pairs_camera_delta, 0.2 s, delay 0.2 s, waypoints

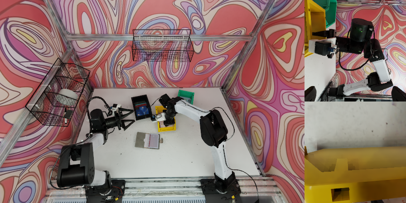R 93 143 969, -14 54 83, -11 -84 53, 41. L -114 85 795, 94 -24 25, 3 -66 -75, 90. Camera 878, 0 -64 -77

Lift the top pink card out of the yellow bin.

R: position x=+1 y=+15 z=+12 rotation rx=-0.4 ry=+0.4 rz=-0.3 grip=-8 | L: position x=+0 y=+0 z=+0 rotation rx=-0.1 ry=-0.3 rz=+0.2 grip=+1
